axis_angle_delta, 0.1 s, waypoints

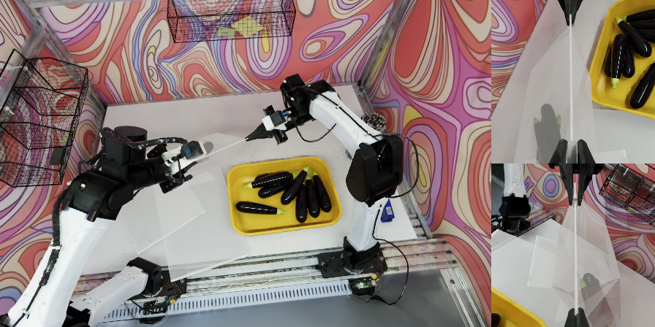R 312 -26 273, -28 94 -20, 84 34 42, 1. L 234 131 304, 51 -61 -61, -86 -33 -39, 7. Camera -114 14 865, 50 -3 -86, -10 -99 -3

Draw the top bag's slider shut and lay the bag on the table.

right position: 0.0 0.2 -0.2; rotation: 0.34 -0.90 0.26 0.1; gripper: 0.0
left position: -2.4 3.7 0.0; rotation: 0.40 0.68 -0.62 1.5; gripper: 0.0
